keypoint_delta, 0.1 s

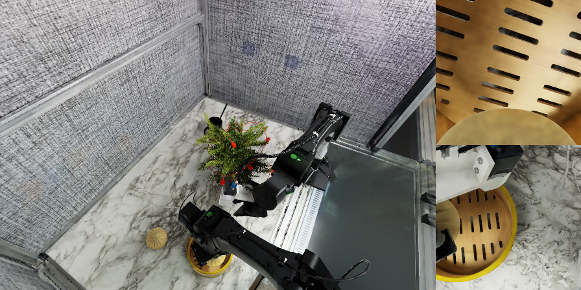R 60 644 299, -64 77 -2, -1 1 100, 39. L -16 757 197, 0 100 -1, 87 0 49, 68. Camera 864, 0 75 66, 100 0 0

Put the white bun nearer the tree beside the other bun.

R500500500500501496500501505 L459501492491499503509499495
